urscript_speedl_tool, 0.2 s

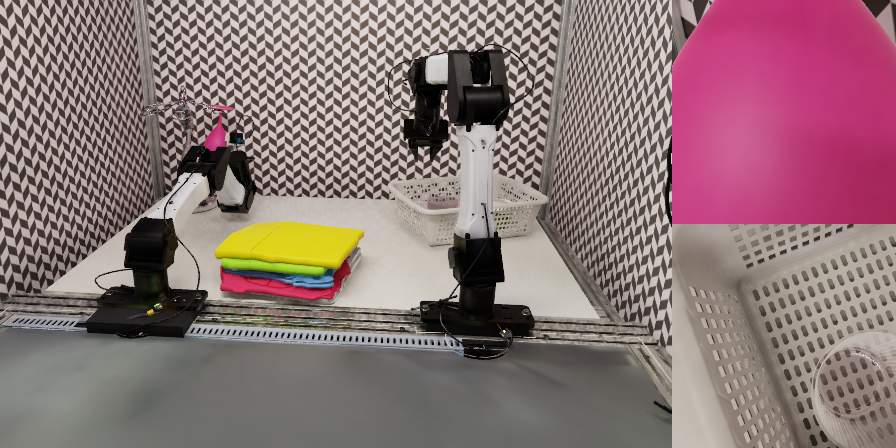R 212 328 1366, 5 87 48, 100 0 -10, 27. L -354 405 1679, -57 -29 77, 76 18 62, 83. Camera 541, 0 34 94, 100 0 0

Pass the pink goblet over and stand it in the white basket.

speedl(in_tool([0.000, 0.000, 0.000, 0.00, 0.00, 0.00]), a=5) # right
rq_move(178) # right
speedl(in_tool([0.001, -0.004, -0.002, -0.01, -0.01, 0.00]), a=5) # left
rq_move(36) # left
